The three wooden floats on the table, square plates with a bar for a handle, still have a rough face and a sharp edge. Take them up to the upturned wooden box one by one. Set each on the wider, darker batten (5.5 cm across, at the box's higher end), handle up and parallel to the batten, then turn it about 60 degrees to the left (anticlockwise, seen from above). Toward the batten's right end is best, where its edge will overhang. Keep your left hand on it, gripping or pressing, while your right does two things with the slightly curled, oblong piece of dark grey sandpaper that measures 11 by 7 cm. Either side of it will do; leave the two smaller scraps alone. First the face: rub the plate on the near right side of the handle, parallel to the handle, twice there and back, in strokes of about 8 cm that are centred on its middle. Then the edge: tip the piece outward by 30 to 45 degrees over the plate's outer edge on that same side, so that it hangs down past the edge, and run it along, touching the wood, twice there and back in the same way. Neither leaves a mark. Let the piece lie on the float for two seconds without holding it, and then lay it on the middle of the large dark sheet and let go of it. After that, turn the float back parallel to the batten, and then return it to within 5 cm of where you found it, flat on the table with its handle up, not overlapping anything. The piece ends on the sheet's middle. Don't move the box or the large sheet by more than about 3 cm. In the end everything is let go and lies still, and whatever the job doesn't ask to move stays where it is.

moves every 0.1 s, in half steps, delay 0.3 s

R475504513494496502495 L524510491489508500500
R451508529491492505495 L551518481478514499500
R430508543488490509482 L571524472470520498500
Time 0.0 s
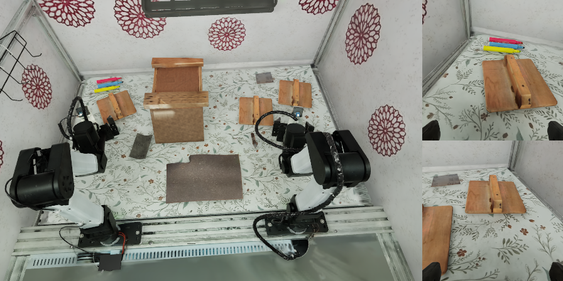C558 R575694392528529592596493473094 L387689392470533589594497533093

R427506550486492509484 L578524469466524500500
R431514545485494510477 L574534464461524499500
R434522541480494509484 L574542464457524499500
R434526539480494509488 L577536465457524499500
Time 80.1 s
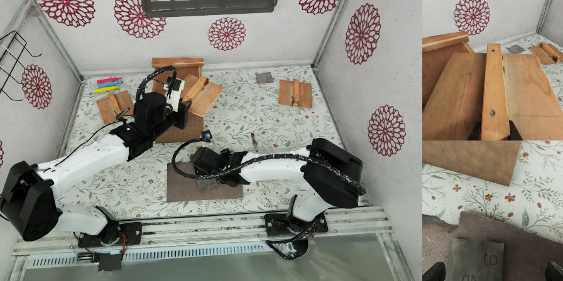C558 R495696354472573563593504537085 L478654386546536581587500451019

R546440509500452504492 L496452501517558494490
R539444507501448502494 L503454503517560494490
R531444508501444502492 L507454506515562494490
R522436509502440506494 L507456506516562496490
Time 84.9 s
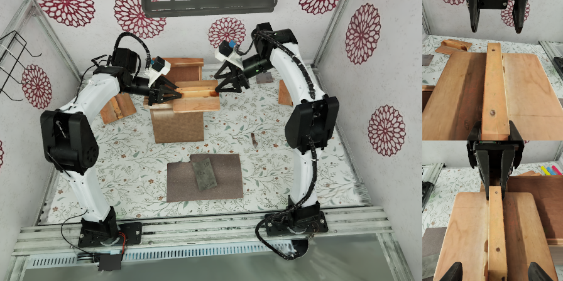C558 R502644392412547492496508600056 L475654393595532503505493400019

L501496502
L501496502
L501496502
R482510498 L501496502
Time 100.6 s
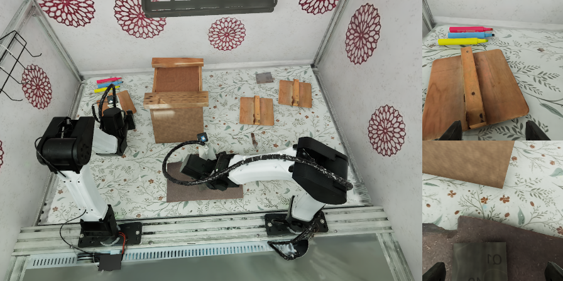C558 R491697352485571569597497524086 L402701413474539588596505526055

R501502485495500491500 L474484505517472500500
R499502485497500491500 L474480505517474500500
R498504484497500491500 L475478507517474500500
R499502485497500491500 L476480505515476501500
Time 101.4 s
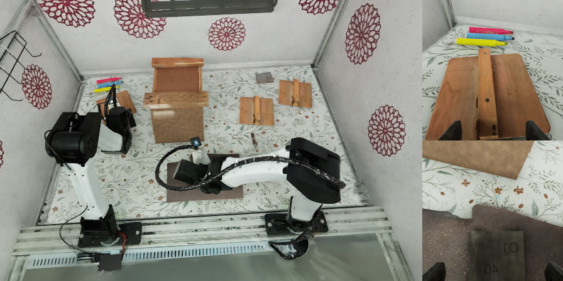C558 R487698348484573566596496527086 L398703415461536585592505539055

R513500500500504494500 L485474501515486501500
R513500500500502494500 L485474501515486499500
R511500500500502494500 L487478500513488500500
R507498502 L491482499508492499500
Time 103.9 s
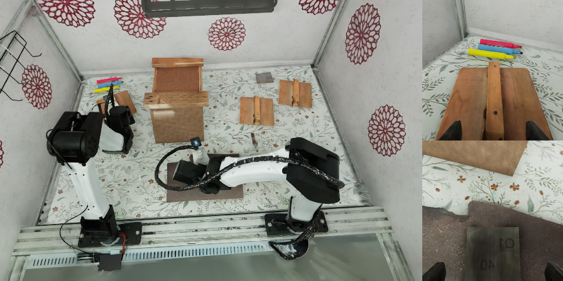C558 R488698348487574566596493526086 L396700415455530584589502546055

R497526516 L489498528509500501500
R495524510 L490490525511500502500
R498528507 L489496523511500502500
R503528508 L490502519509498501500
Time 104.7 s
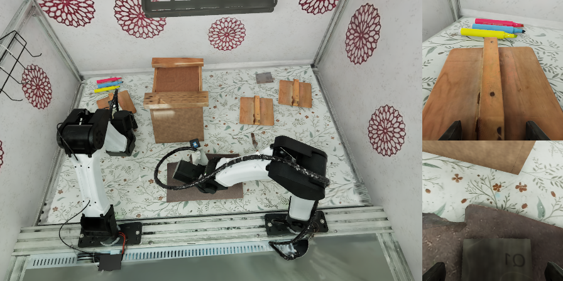C558 R487706351488573567596493526086 L396712417457534583589504545055

R503516503 L490496514507498502500
R503512503 L490496512
R503508503 L489496510
R505508502 L489496510
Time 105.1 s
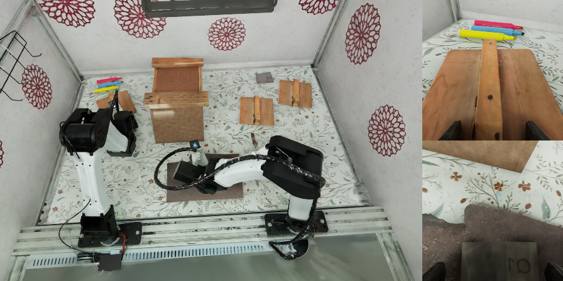C558 R487708352488573567596493526086 L396712418457532584589502545055

R505510502 L489496510
R504508500 L490498508
R501506497 L495498504
R499504496
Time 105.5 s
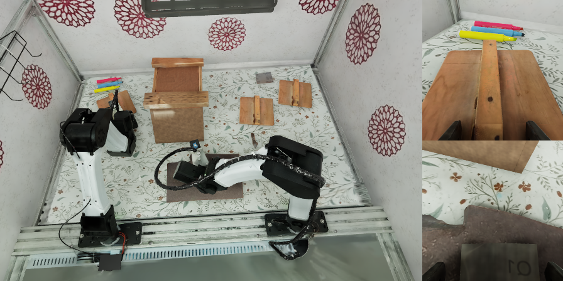C558 R487708353488573567596493525086 L396711419456531584589502545055

R499502496
hold
hold
hold
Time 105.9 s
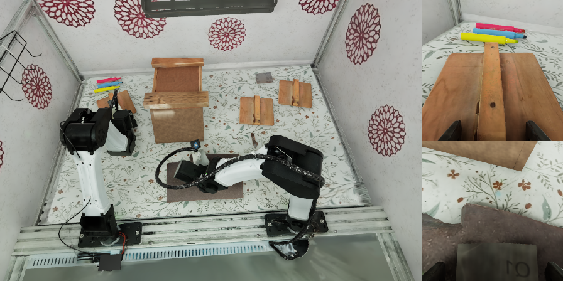C558 R487709352487574566596493526086 L395711419456531584589502545055

R500500500500502500471 L500498500500500500460
R500500500500502500471 L500498500500500500460
R500500500500502500484 L500500500500500500464
R500500500500502500494 L500500500500500500481
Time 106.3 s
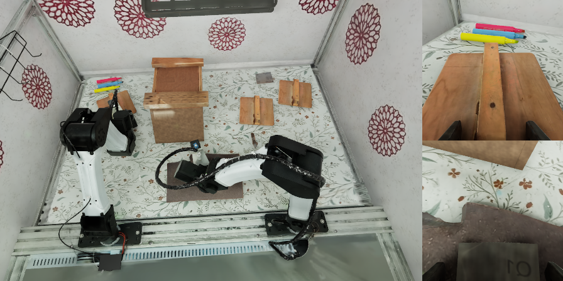C558 R487709352487574566596493527073 L395711420456530585589503545036

R500500500500502500494 L500500500500500500482
R500500500500502500493 L500500500500500500482
R503470501499510503490 L500470500500508500490
R508442504498518505504 L503442501500514500490
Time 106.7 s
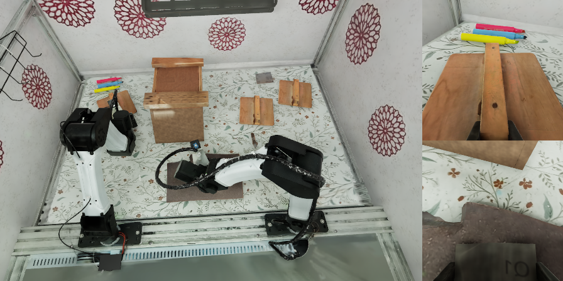C558 R487709352487574566596493527064 L395711419456530584589503546020

R511416507499522509500 L504414499500522500490
R516396509500526513500 L508392497502526499490
R525388510500526513500 L514380497504528499490
R533390514500528511500 L518386496504530499490
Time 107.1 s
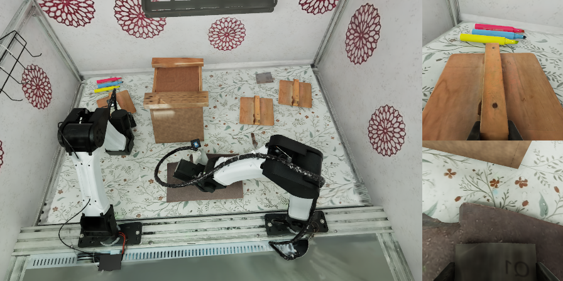C558 R487706352490576565597494521064 L394709420459533585591504542020

R541396513498526507500 L522398490499532498490
R545400511500526504500 L523404487497534499490
R545398511500524504500 L525404487497534499490
R545398511500524506500 L527396488500536500490
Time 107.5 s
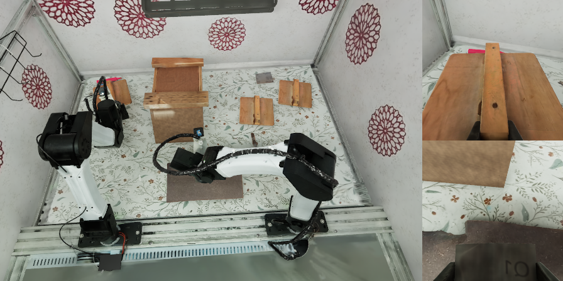C558 R489691354493576565600501509064 L394691420470531590595502531020

R547396512500522506500 L533386492504538499490
R549398512500520506500 L538378492506540500490
R550398514500520504500 L543376489508540499490
R548400514500518504500 L549378482506542500490
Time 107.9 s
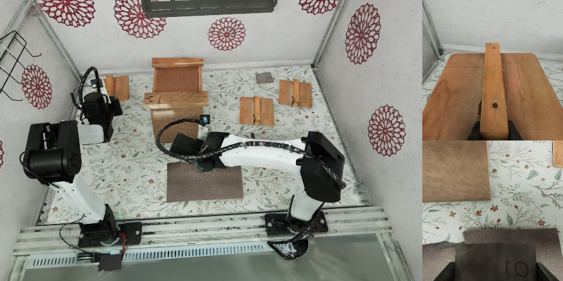C558 R493678357498576564600505498064 L396681418484535592599502516020

R549402516500518504500 L556384477506542500490
R549404516498516505500 L561386475506544498490
R548408521497514503500 L568392471506544498490
R548412525497512503500 L573396467506544498490
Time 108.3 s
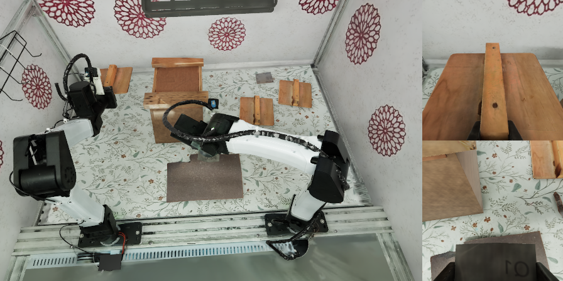C558 R498664361502576565599508488064 L401667417501535594600500499020

R544424533496510501500 L580402462506546500490
R541436540493508498500 L585404460508548499490
R533448550492506496500 L595410458508550499490
R530454553492504496500 L601414456508550497490
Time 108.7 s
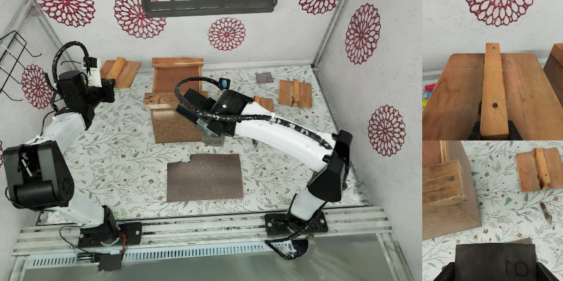C558 R503649366503576565597514479064 L409657415518537591598499481020

R528456554494500496500 L609420455509552497490
R529454555495498498500 L613422454509554497490
R521468533495496498500 L610426453509554497490
R512482510497494497500 L610430451510554498490
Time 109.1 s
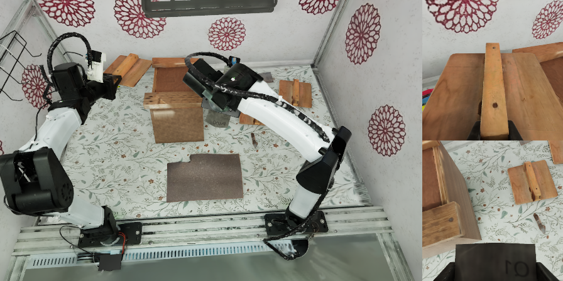C558 R508641377507577563595515472064 L420650411537537585592497461020

R505496492496492495500 L612438450509556497490
R498494490497492497500 L612450450508558497490
R499494492497494499500 L612462452507558495490
R497492492499494498500 L611474455505558496490
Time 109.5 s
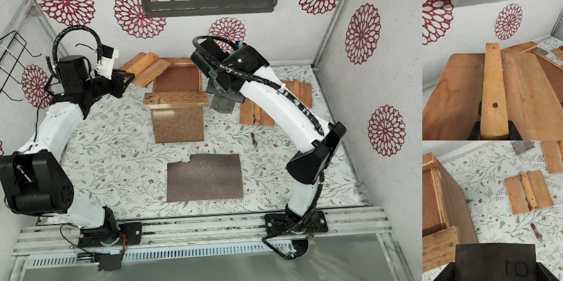C558 R511638383508578563594514470064 L435644407556536575581497441020

R498492494 L609488455502560495490
R497492497 L607492456502562495490
R497494499 L603500456502562495490
R500494500 L600508453502562493490
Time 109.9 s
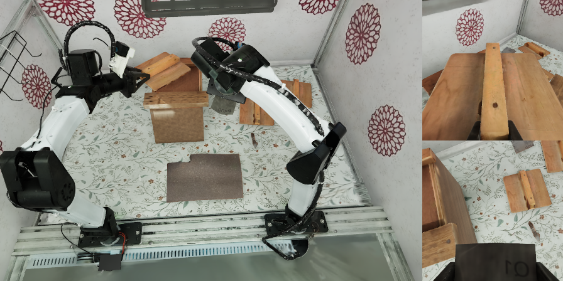C558 R511638382508578562595512472064 L451642403573535558564496423020

L571502457504548492490
L557508458504546492490
L547508461504544492490
L546510464504544492490
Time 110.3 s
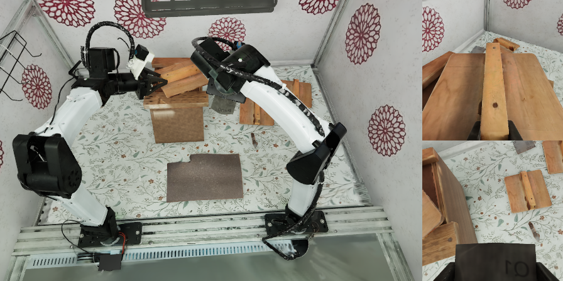C558 R511638382508578562595512473064 L464647400585536538542495410019

L540504464502536493490
L531502463501534491490
L525496465501532491490
L524496468500532489490
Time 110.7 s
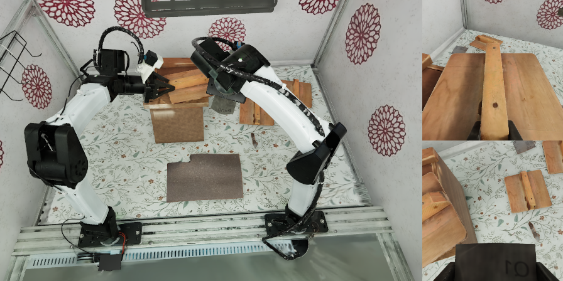C558 R511638382508578562595512473064 L469653399590536525529495404019

L522500466498530490490
L520504463495526491490
L518508463493524492490
L517514464491524493490
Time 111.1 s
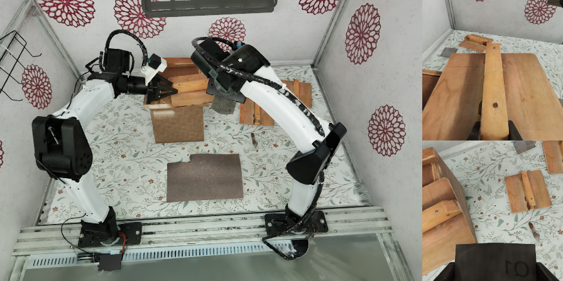C558 R511638382508578562595512473064 L471654399592535517519498402019

L515518467489522493490
L514518467488518496490
L512518468486514497490
L510520469485510499490
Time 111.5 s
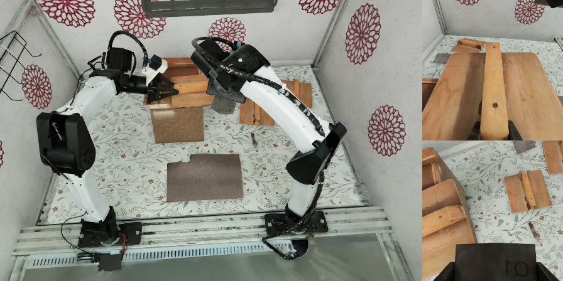C558 R511638382508578562595512473064 L472654398594532511511501401019

L510520469483508500490
L510520471482508498490
L510520471480508499490
L509520473481506501490
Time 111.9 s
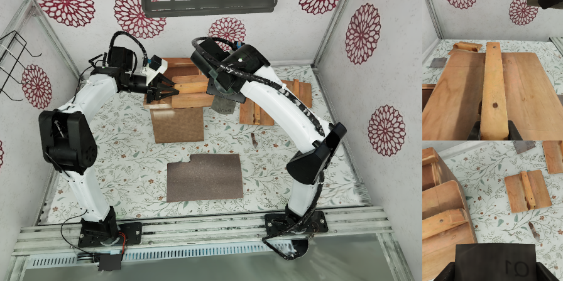C558 R511638382508578562595512473064 L472654397595531509508503400019

R500498500500500500490 L508520476483504500490
L508520480484504502490
R500498500500500500504 L506518483485502501490
L506518487488502502490
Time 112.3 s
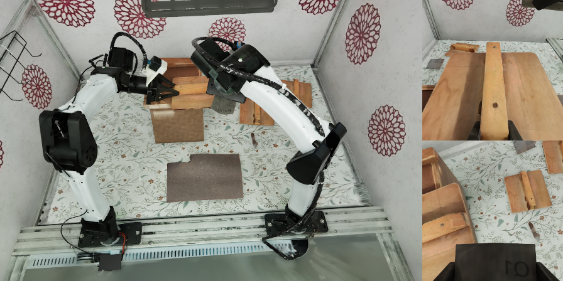C558 R511638382508578562595512473064 L472654396595531506506501400019

L505516490491500503490
R500500500500500500490 L504516492492500503490
L504516494492500503490
R502502499498500501504 L504516494492500503490
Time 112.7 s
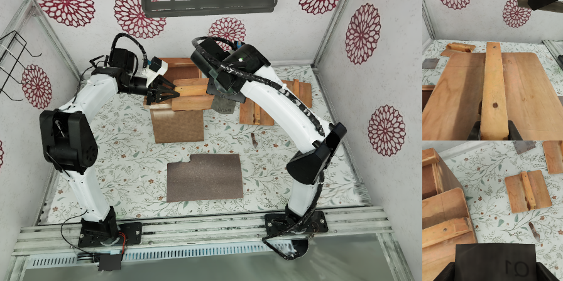C558 R511637382507578562595513473064 L473654395595530505505498400019

L500490500502492499490
L498464505509484497490
R502502499500500500490 L499462496509470497490
L502462489508460499490
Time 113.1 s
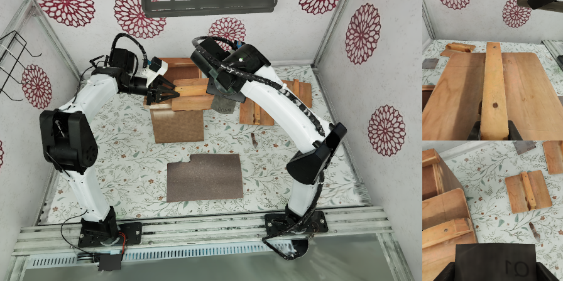C558 R511637382507578562595513473064 L473654395595530505506498400019

R502502499500500500504 L505460485508452499490
L508458493509446497490
L507456502509442495490
R500502500500500500490 L505454507508440493490
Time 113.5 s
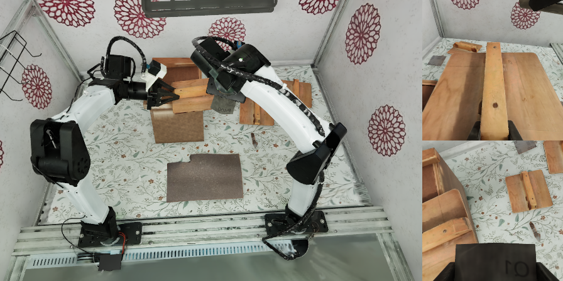C558 R510637382507578562595513473064 L473654390594531517518498402019

L507452506507438491490
R498504501499500498504 L505450507509436490490
R478510510 L502448506508436488490
R458516520500500500500 L500448506510436486490
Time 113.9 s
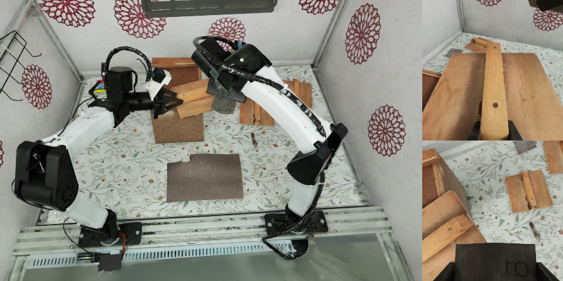C558 R511637381507578562595513473064 L475654387586533538541499409019

R439524527498500501490 L497448510510434486490
R430534530 L495446510509434484490
R449530523498502501504 L487446516511446483490
R463534516495504498500 L481448518511448483490
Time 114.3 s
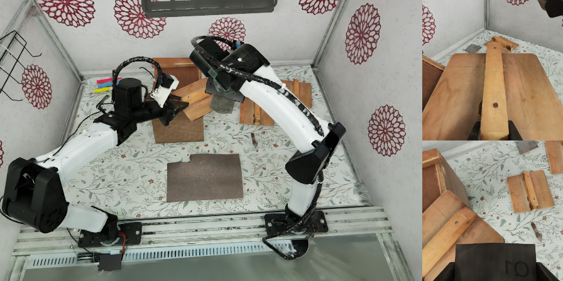C558 R507638383506578562596514474064 L479654384574535558561500421019

R473532512495504498500 L479448518511448483490
R471534513494502496490 L480448516510450481490
R477534508493502494490 L476448515511458483490
R483524506496502495504 L471456515510464486490
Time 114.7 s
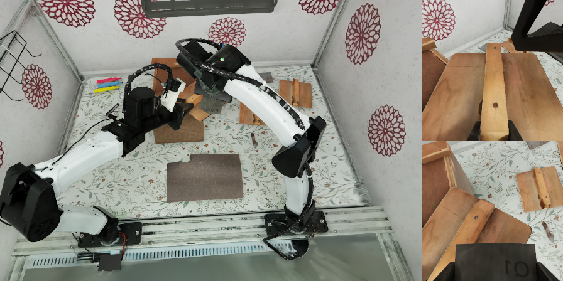C558 R501642386506579561596513474064 L482654383562535570575501434019

R490514502 L471464513507470489490
R492508501 L473470512505472490490
R494508500497502499490 L472474510504474492490
R494508500 L472480510502474495490
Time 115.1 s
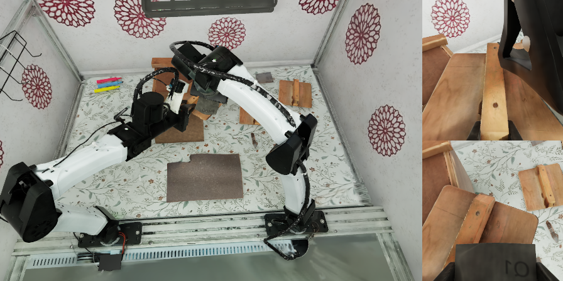C558 R499645387507580560596511473064 L483654382554536576581502442019

R494510500497500497504 L471486509499474498490
R496510500 L471490509499476498490
R498506501 L470490511499478498490
R502502499500500500490 L470488511499482498490
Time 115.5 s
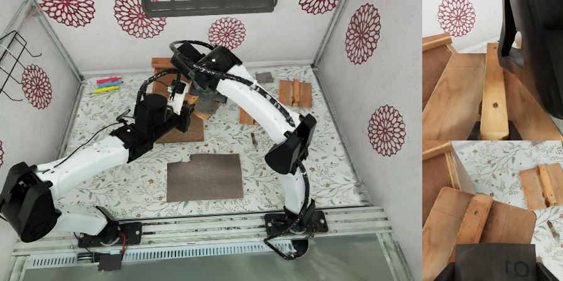C558 R498645387508580559596511473064 L483654382550536579584502446019

L470488511499482498490
R502498499501500502504 L470490511499482498490
L470490511499482498490
L472490510499484498490
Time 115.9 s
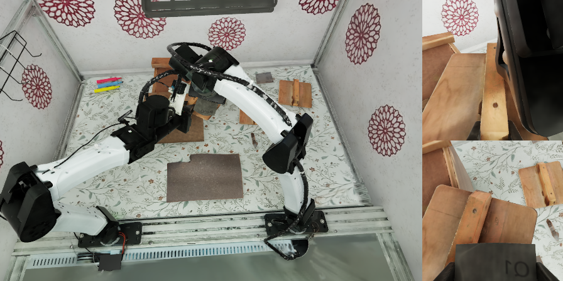C558 R498647387508581558596510473064 L483654382549536580585502447019

R500498500501500502490 L474490510499486498490
R501496502 L480490509501488497490
R501492502503500501504 L485490510501492497490
R500494500 L490490508503496497490
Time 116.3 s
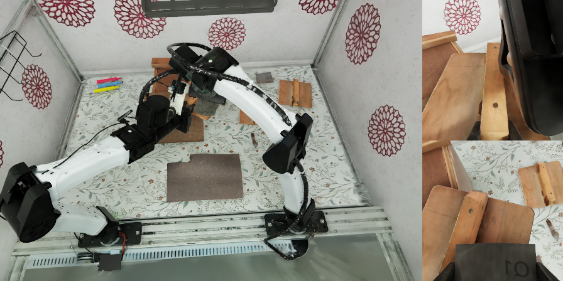C558 R498647387509581558596509473064 L481654382546537581587502450020

R500494500 L494490507
R500494500503500501490 L498490505
R502494499 L503490503
R502494499501500502504 L507490502
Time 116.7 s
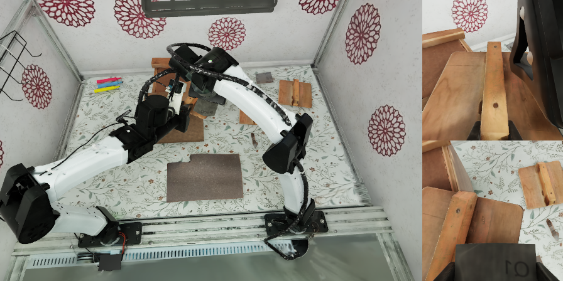C558 R498647387509581558596509473064 L479654382542538582589502454019

R502494499 L508490499
L508490499503504497490
R500498500500500500490 L508490499503504497490
L508492499
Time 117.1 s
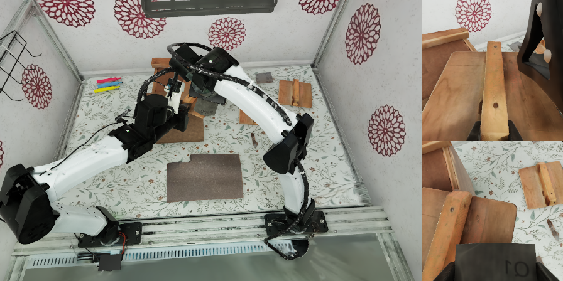C558 R498647387508581559596510473064 L478654383541538583589502455019

R500498500500500500504 L508490499
L508492499
L508492499
R500498500500500500490 L508492499
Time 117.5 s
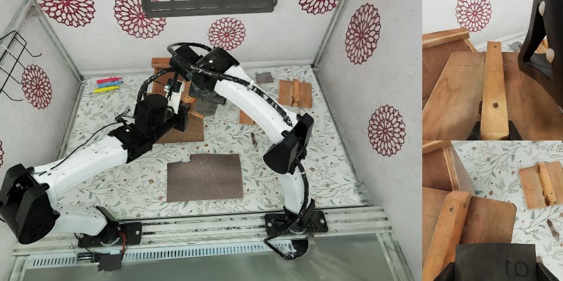C558 R498647387508581559596510473064 L478654383541538583589502455019

L508492499
R502500499500500500504 L506492500
L506492500
L506492500
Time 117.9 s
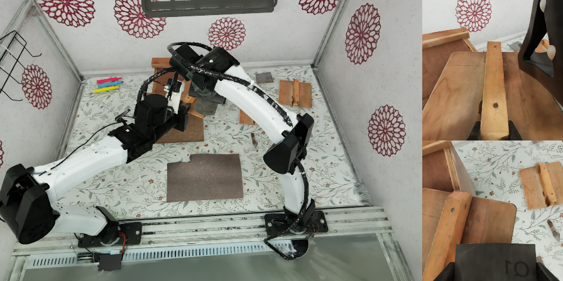C558 R497646387508580559596511473064 L478654383541538583589502455019

R502502499499500498490 L503522497495502504490
L500546494490502508490
R502502499499500498504 L499552492489502510490
R495518493496496501500 L499550492489502510490
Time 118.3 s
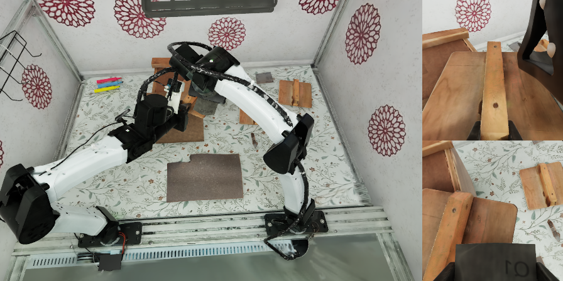C558 R497646387508580559596511473064 L478654383542538583589501454019

R489530487495492504500 L499550492486502509490
R484538485494490507490 L499550492486500509490
R478522491499490509490 L499550492485500510490
R474516499502490510504 L499550492485500510490
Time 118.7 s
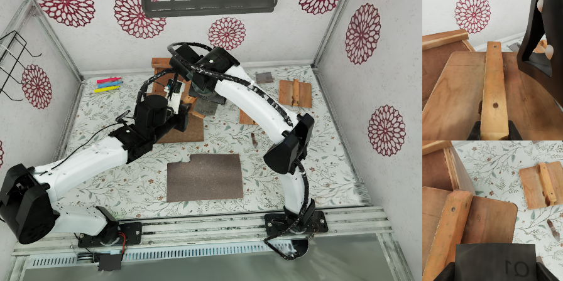C558 R498648386508581557596509473064 L478654383542537583589502454019

R477516500503492508500 L499550492485500510490
R480520499502492506500 L498548490486500509490
R480520499502492506490 L497548491486502509490
R480518499502492506490 L497548491485502510490
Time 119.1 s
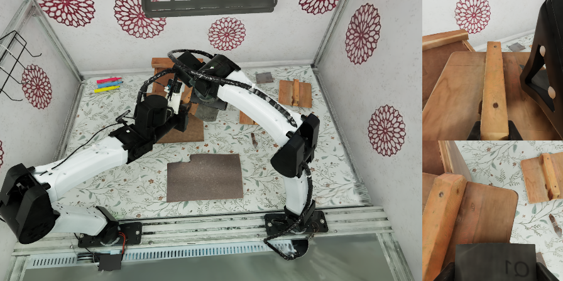C558 R498652385505582556596511475064 L479654383542536583589502454019

R481516501502494506504 L497548491485502510490
R480518499500494504500 L498548490485502510490
R480518499499494503500 L498548490485502510490
R482518498498494501490 L498548490485502510490
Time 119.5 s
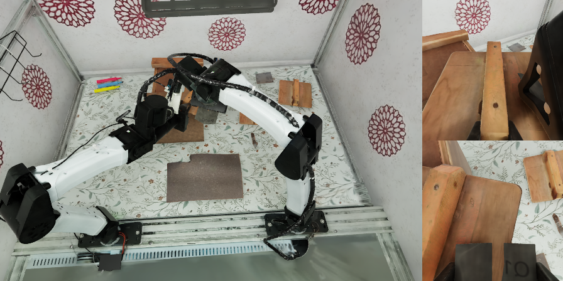C558 R497654384504582557596513476064 L479654383542536583589502454019

R482518498498494501490 L497548491485502510490
R484518497498494501504 L498548490485502510490
R484518497496494501500 L498548490485502510490
R484518497496494501500 L497548491485502510490
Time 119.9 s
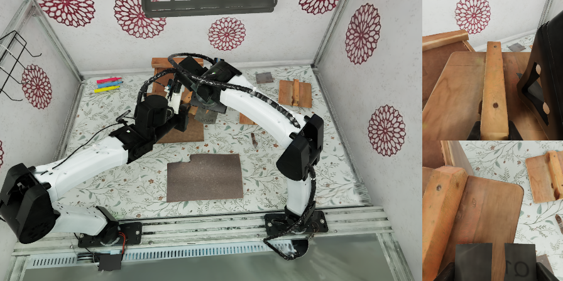C558 R497654384503582558596514476064 L479654383542536583589502454019

R484518497496494500490 L497548491485502510490
R486518497 L498548490485502510490
R486518497496496500504 L498548490485502510490
R490518497 L497548491485502510490
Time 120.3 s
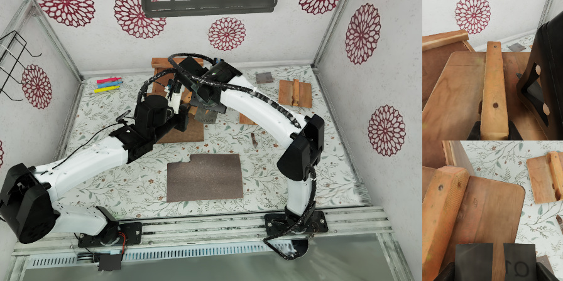C558 R497654385502581558596514477064 L479654383542536583589502454019

R490518497 L497548491485500510490
R492518496496500500490 L498548490485502510490
R492516496 L497548491485502510490
R503522509491502493504 L497548491485500510490
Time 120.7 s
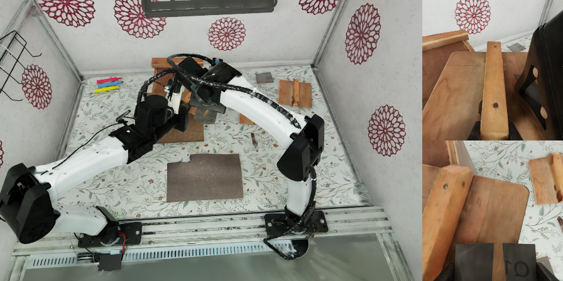C558 R496654385501581559597514479064 L479654383542536583589502454019

R517528522489506487500 L498548490485502510490
R530524534490510485500 L497548491485500510490
R545520541494514485490 L497548491485500510490
R559518544496516484490 L497548491485500510490
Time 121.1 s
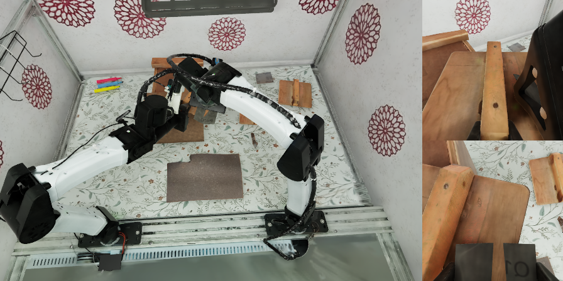C558 R496654385501581558597514479064 L479654383542536583589502454019

R568516545498518482504 L497548491485500510490
R565514544498518482500 L497548491485502510490
R563512543498516482500 L496548489485500510490
R559512544498514484490 L496548489485500510490
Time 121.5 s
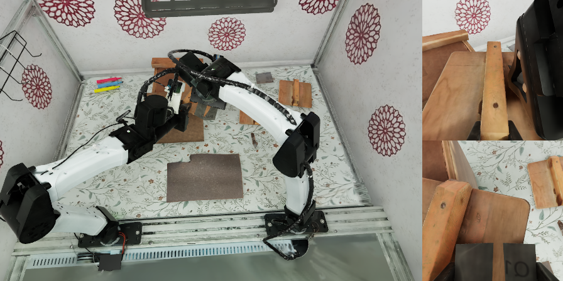C558 R498654390504581558596513475064 L479654383542536583589502454019

R556512543498512484490 L496548489485500510490
R553512545499510485504 L496548489485502510490
R548510544499508485500 L496548489485502510490
R546512545500508487500 L496548489485502510490
